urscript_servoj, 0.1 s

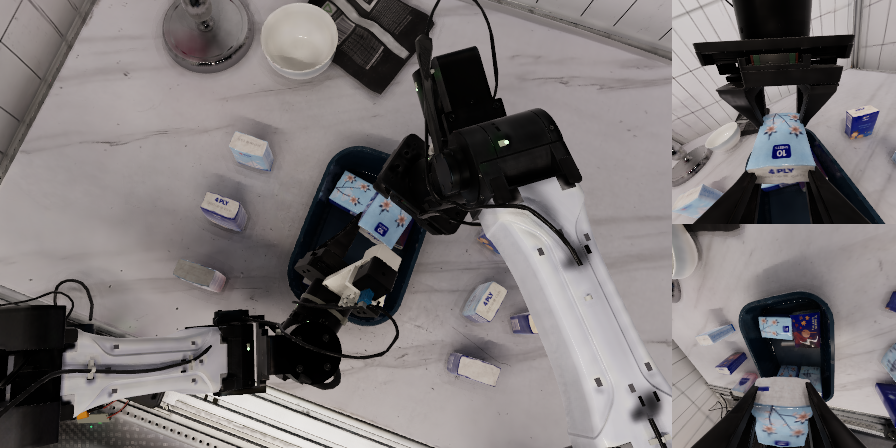R joints 35 117 111 -72 -13 52, 330 -17 155, 2 30 -95, -25 -92 -29, 42. L joints -67 98 34 49 -53 8, 276 0 147, 96 -22 -14, -26 -91 -32, 41. Camera 145 0 751, 20 7 -98, 34 -94 0
servoj([0.6185, 2.0444, 1.9296, -1.2624, -0.2354, 0.9039]) # right
rq_move(136) # right
servoj([-1.1662, 1.7026, 0.5914, 0.8614, -0.9320, 0.1358]) # left
rq_move(137) # left

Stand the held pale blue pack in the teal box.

servoj([0.6184, 2.0444, 1.9281, -1.2623, -0.2357, 0.9054]) # right
rq_move(73) # right
servoj([-1.1668, 1.6979, 0.5985, 0.8922, -0.9322, 0.1346]) # left
rq_move(166) # left
